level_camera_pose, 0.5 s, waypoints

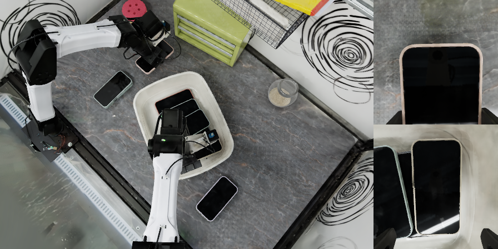R 10 801 115, 31 94 11, 34 -1 -94, 93. L -126 855 491, 22 95 23, 73 0 -68, 75. Camera 902, 0 97 24, 100 0 0
R502700279531594511534499406093 L468714373522595523573500432075

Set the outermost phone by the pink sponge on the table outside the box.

R509704281531594511535500406094 L471715375523595523573499432062
